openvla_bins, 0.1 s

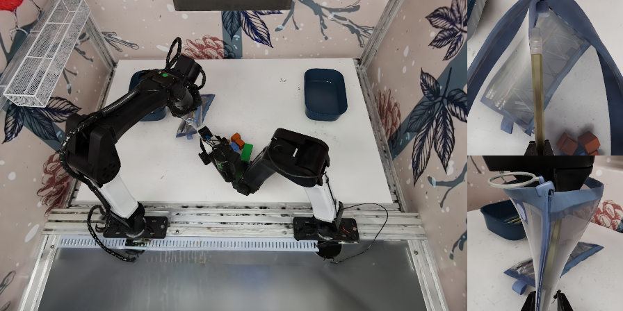R -103 -69 904, -52 -68 51, 83 -55 11, 15. L -148 -165 906, 5 4 100, 91 -40 -3, 5. Camera 882, -2 -47 -88

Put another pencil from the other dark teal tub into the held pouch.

128 128 128 128 128 128 0 128 127 129 127 129 127 0
